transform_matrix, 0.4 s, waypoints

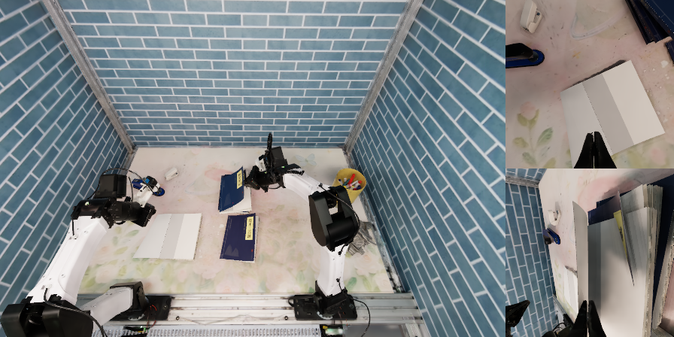R 421 -36 128, 23 76 -60, -6 -61 -79, 3. L 265 280 173, 47 -22 -85, -43 -90 0, 0. Camera -134 -58 887, 64 -1 -77, -1 -100 1
right matrix: 0.972 -0.057 0.228 0.421 -0.215 -0.609 0.763 -0.036 0.095 -0.791 -0.605 0.128; gripper: 0.003
left matrix: 0.772 -0.427 0.471 0.265 -0.365 -0.904 -0.222 0.280 0.521 -0.001 -0.854 0.173; gripper: 0.000

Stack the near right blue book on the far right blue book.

right matrix: 0.949 -0.020 0.314 0.441 -0.259 -0.617 0.743 -0.038 0.179 -0.786 -0.591 0.123; gripper: 0.000
left matrix: 0.772 -0.428 0.470 0.265 -0.365 -0.904 -0.223 0.280 0.520 0.001 -0.854 0.173
